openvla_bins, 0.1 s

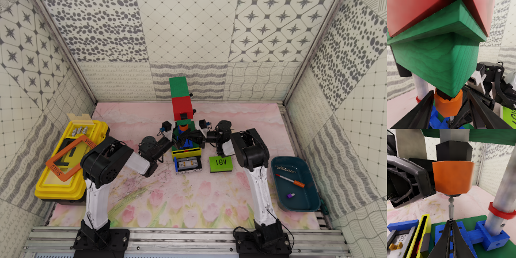R -32 34 962, -100 -4 2, 4 -80 60, 5. L -46 -8 899, 69 -66 31, 72 56 -41, 59. Camera 883, 0 -60 -80

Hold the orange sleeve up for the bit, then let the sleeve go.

128 128 128 128 128 128 0 128 128 128 128 128 128 166
